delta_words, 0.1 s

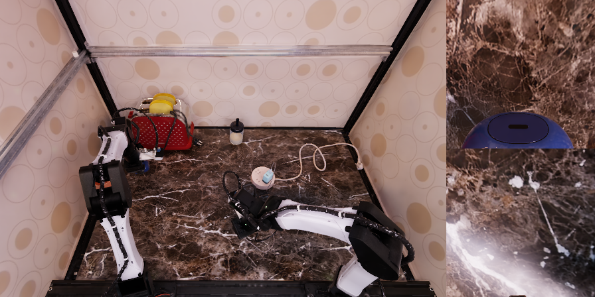R 62 828 324, -30 94 18, 86 19 48, 9. L -335 803 577, 5 98 19, 19 18 -96, 55. Camera 885, 0 77 64, 100 -1 0

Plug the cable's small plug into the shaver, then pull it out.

R right 14 down 17 away 6 tipaway 6 cw 1 tipright 8 close 9 L left 16 down 34 near 27 tipnear 12 ccw 4 tipleft 2 close 41
